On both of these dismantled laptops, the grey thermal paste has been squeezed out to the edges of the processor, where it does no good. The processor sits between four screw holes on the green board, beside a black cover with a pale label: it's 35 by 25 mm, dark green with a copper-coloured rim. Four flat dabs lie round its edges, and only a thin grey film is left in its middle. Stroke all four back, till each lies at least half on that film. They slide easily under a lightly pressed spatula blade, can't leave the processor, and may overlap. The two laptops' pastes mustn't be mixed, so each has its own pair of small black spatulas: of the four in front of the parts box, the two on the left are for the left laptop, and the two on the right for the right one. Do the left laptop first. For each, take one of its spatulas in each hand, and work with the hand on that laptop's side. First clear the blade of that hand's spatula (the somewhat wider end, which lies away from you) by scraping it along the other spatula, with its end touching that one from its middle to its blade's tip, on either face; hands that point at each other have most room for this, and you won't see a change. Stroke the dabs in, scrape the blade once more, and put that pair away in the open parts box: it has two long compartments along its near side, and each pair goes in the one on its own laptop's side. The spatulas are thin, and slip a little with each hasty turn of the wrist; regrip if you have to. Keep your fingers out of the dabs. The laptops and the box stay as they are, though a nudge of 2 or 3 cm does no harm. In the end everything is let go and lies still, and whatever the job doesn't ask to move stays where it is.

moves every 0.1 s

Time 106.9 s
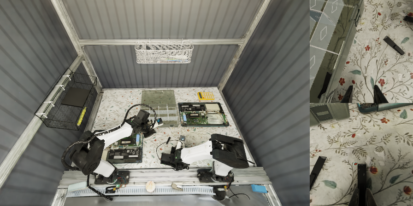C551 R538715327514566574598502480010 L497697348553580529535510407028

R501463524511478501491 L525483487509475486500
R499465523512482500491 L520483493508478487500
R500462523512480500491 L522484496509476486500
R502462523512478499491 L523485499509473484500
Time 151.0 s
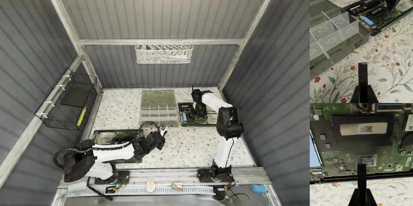C551 R573704372508600495600492501010 L510690336551557565579499439010

R500498498
R500498499
R500497500
R500497501
R500497501
R500497501
R500500501500500500491
R500502501
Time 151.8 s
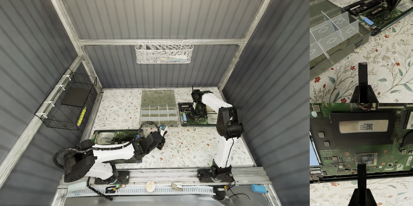C551 R573704372508600494600492501010 L510690336551557565579499439010

R500502501
R500502502
R500502502
R500502501
R500502502
R500502502
R500502501
R500502501
R500502501
R500502501
R500502501
R500502501
hold
R503502502499501499491
R506502502500502499491
R508502504500503500491
R509501505501504500491
R511501505501504500491
R509501504500503500491
R505502503
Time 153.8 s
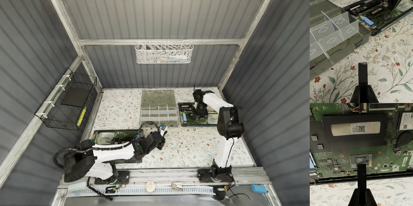C551 R575704372507600495600493499010 L510690336551557565579499439010

R503501503
R502501503
R502501503
R502501503
R502501504
R502501503
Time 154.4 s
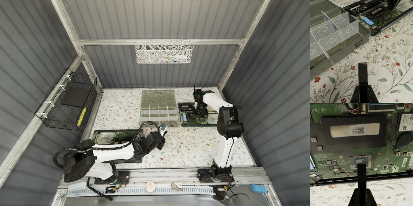C551 R575704373507600494600493498010 L510690336551557565579499439010

R502501502
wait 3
R500489501504500500491
R500477503508500500491
R499477498506500500491
R497478494504499500491
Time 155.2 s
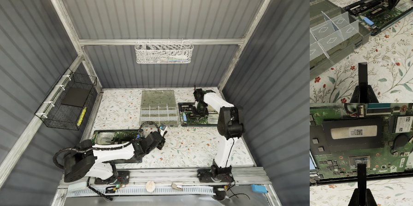C551 R576703373507600496600493498010 L510690336551557565579499439010

R496483488500498499491
R495488484497497499491
R496490482495498498491
R495491482495497498491
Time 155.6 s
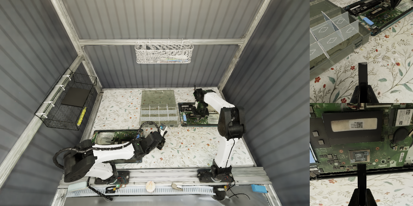C551 R575702371507600493600493499010 L510690336551557565579499439010

R495491483495497498491
R496492484496498498491
R496493485496498498491
R497494486496498498491
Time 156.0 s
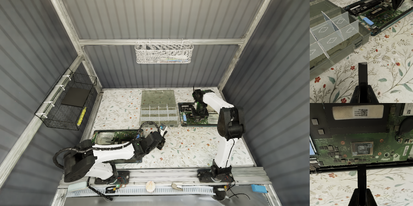C551 R574701368508599489600492501010 L510690336551557565579499439010

R498494488497498499491
R499494490498499499491
R499494491
R499494492
R499494492
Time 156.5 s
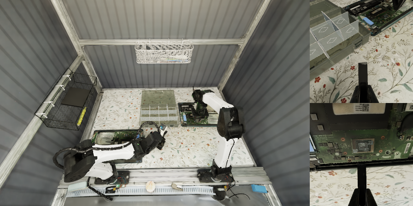C551 R574701367508599488600492501010 L510690336551557565579499439010

R499494492
R499495493
R499495495
R500495496
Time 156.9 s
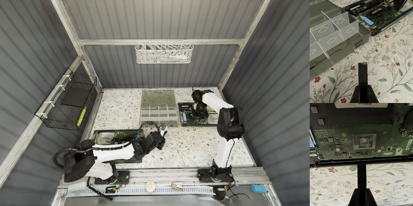C551 R574701366509599487600491502010 L510690336551557565579499439010

R501496498
R501498499
hold
hold
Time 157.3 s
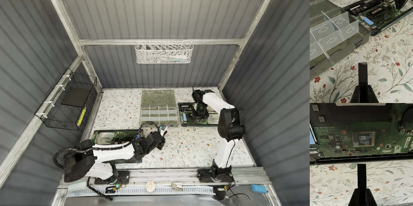C551 R574700365509599487600491503010 L510690336551557565579499439010

hold
R499501505501500497491
R497502509503501495491
R495503514504501493491
R495503518505502492491
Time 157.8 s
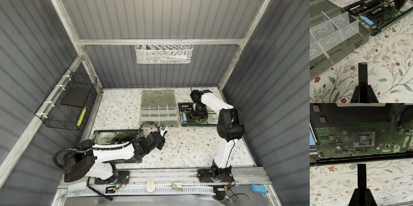C551 R573699365514598489599487502010 L510690336551557565579499439010

R497505521506502492491
R498507520505503493491
R499508516504502494491
R499509515502502495491
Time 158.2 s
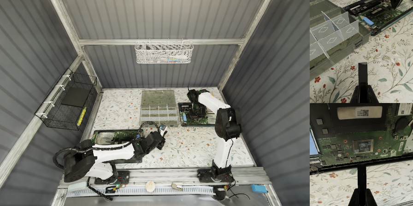C551 R572700368520598492598480501010 L510690336551557565579499439010

R499511514501502496491
R499511512501501497491
R500512509
R500510508500500499491
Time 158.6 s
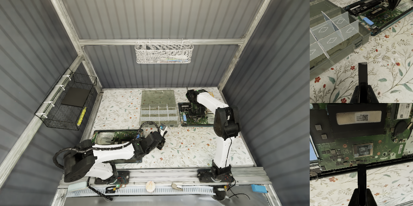C551 R572701369522597493598478500010 L510690336551557565579499439010

R500510508
R500510507
R500510507
R500509507
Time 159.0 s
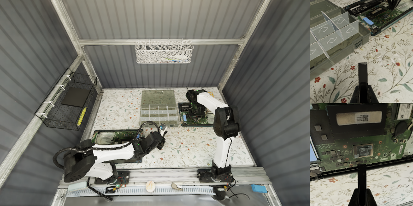C551 R572701370522597492597478500010 L510690336551557565579499439010

R500509507
R500507507
R500503506
R499499505
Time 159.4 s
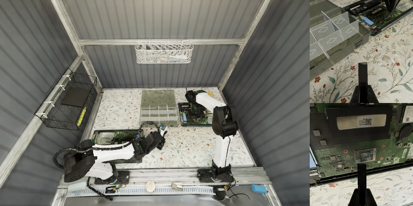C551 R572704371523597492597477500010 L510690336551557565579499439010

R500498503
hold
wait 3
R501502500499500499491
R501505500
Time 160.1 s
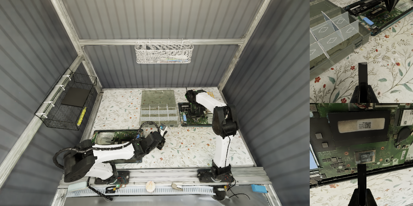C551 R572704372523597493597477500010 L510690336551557565579499439010

R501505500
R501504499
R501503499
R501502499
R501502499
R500502498
R500502498
R500502498
R501502498
R501502498
R501502498
R500502498
R500502498
R500502498
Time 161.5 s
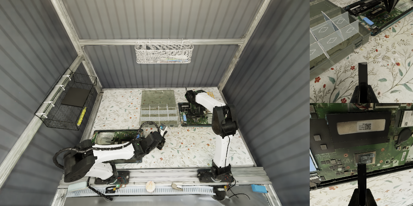C551 R572704372524597492597476500010 L510690336551557565579499439010

R501501499
R500501499
R499501499
R499501499
R502501500499502501491
R505502502
R506502503500503501491
R508502504501504501491
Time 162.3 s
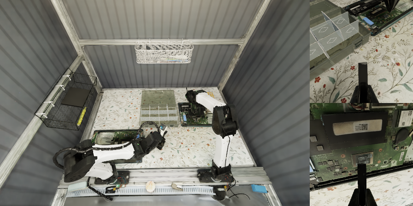C551 R573704372524597492597476499010 L510690336551557565579499439010

R508502505501504501491
R505502505501503501491
R503502504
R501502504
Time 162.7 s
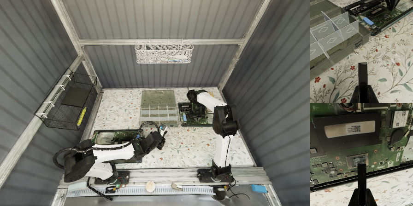C551 R575704372524597492597476497010 L510690336551557565579499439010

R500502504
R500502503
R500502503
R500502503
R500502503
R499502502
R499502501
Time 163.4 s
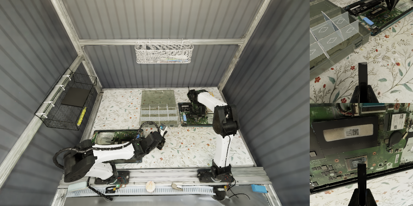C551 R575705373524597493597476496010 L510690336551557565579499439010

R499501500
R499501499
R499501499
R499501499
hold
R499489501503500502491
R499477502507500502491
R499478501507500502491
R500478500506500502491
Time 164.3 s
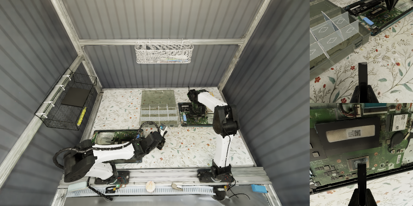C551 R574704373522597493597478495010 L510690336551557565579499439010

R503482498504500500491
R505484496502500499491
R506486495501501499491
R506487494500500499491
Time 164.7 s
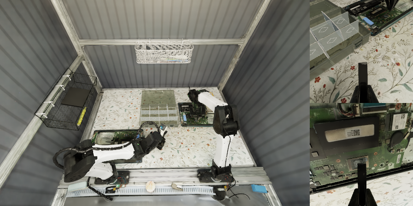C551 R575704373521597492597478494010 L510690336551557565579499439010

R505490494499500498491
R504493494
R503496494498499498491
R503496495
R503496495
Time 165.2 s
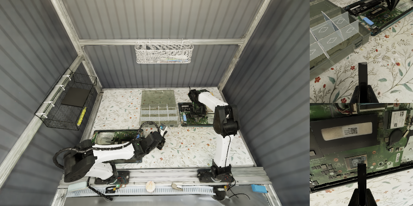C551 R575704373521597491597478494010 L510690336551557565579499439010

R503496496
R503496496
R502495496
R502496497
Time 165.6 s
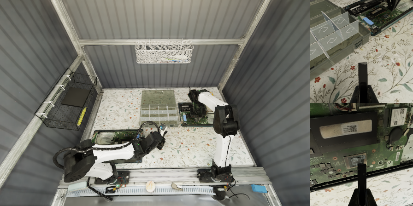C551 R576704372521597490597478494010 L510690336551557565579499439010

R502496498
R502496499
R502496500
R502496500
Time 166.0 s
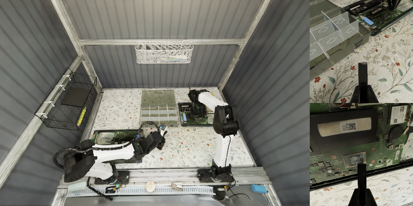C551 R576704372522597489597478494010 L510690336551557565579499439010

R501496500
R501497501
R500497501
R500497501
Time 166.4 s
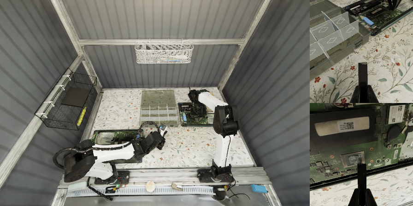C551 R576704371523597489597476495010 L510690336551557565579499439010

R500497501
R500497501
R499497501
R499497501
R500497501
R500497501
R499498501
R499500501
R500503502
R500503502
R500503501
R499503501
R499503501
R500502501
R500502501
R500502501
R499502501
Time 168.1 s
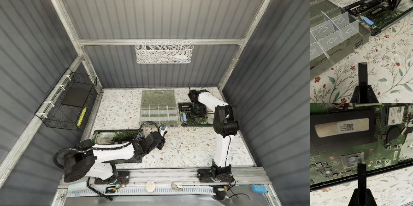C551 R576704372523597490597476495010 L510690336551557565579499439010

R499502500
R499502500
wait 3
R498502502
R497502505501500501491
R496502505
R497503505
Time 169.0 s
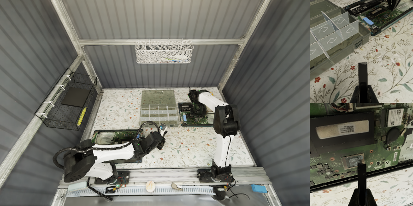C551 R576704372523597491597476494010 L510690336551557565579499439010

R497502505
R497502504
R497502504
R497502504
R497502504
R498502503
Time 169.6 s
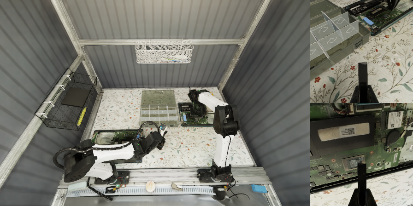C551 R576704373523597492597477494010 L510690336551557565579499439010

R498502502
R498502500
R499502499
R499502499
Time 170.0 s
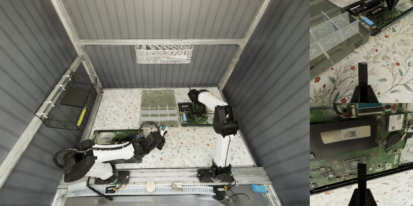C551 R576704374522597492597477494010 L510690336551557565579499439010

R500502499
R500502499
R500502498
R500502498
R500502498
R500502498
R500502498
R500490500503500501491
R499478502507500501491
R501478502507500501491
R502479503507501501491
R506483503506502500491
R509487503505502500491
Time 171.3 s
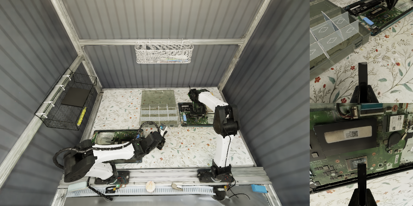C551 R575704374521598493597478494010 L510690336551557565579499439010

R510489504505502500491
R510491504505502500491
R509493502503502499491
R507495501
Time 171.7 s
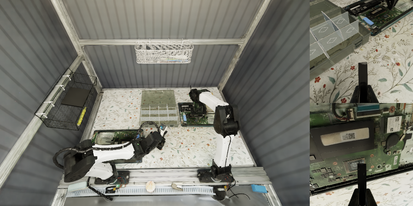C551 R576704374521598493597479492010 L510690336551557565579499439010

R506497501501501499491
R506497501
R506497501
R506496501
R506496501
R506496501
R506496501
R506496501
R505496501
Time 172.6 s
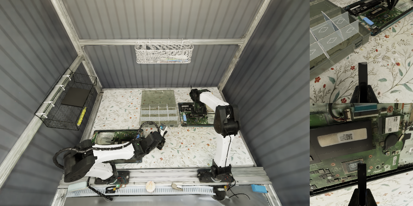C551 R577705374520598493597479491010 L510690336551557565579499439010

R503496501
R502496501
R501496500
R501496500
R501497500
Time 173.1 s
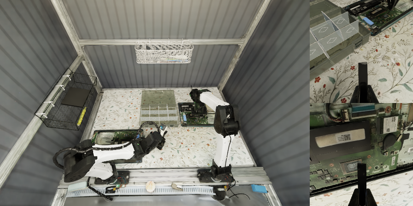C551 R577704374521598493597478491010 L510690336551557565579499439010

R501497500
R500497500
R500497500
R500497500
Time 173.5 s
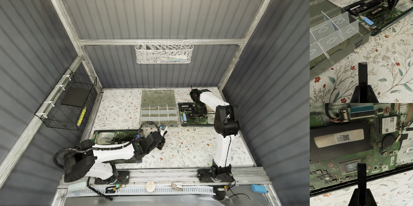C551 R578704374521597493597478491010 L510690336551557565579499439010

R500497500
hold
hold
hold
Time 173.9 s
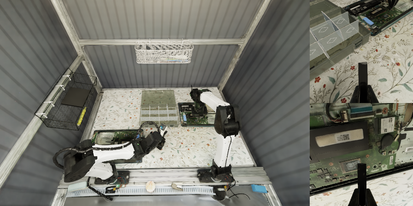C551 R578704374521598494597478491010 L510690336551557565579499439010

hold
R499503500
R499506500499500499491
R499506501
R499505501
R500505501
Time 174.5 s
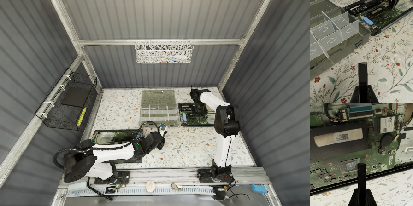C551 R578704374522597494597478491010 L510690336551557565579499439010

R499505501
R499505501
R499505501
R499505501
R500505501
R500505500
R500505500
R500504500
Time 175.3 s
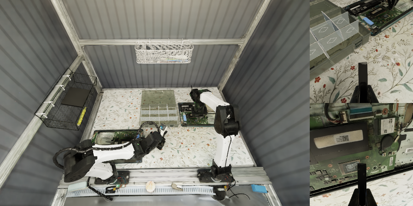C551 R578704375522597494597477491010 L510690336551557565579499439010

R500503500
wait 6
R496501499
R493501498499499501491
R491501496498498501491
R490501496498497501491
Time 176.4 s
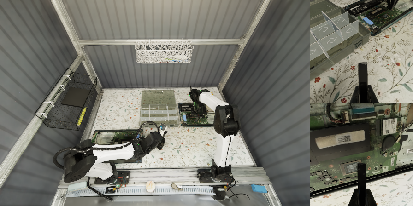C551 R577705375523597494597477493010 L510690336551557565579499439010

R493501496
R495501496
R497501496
R498501496
R498501496
R498501496
R498501496
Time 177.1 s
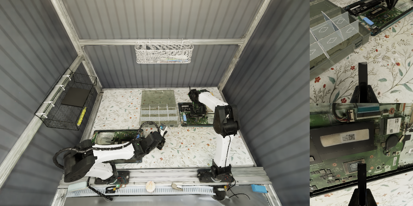C551 R576705374523597494597477494010 L510690336551557565579499439010

R498501497
R498501497
R498501498
R498501499
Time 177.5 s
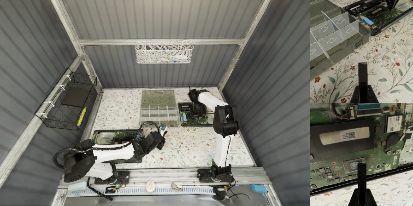C551 R576705374523597493597477494010 L510690336551557565579499439010

R498501499
hold
R499489502504500501491
R499477503508500502491
R497477499506500501491
R496478495504499500491
R496479491501498499491
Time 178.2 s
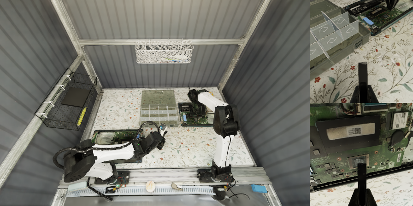C551 R574704373521597492598479496010 L510690336551557565579499439010

R498481489500497498491
R499481489499498498491
R500482490500498498491
R501482491500498498491
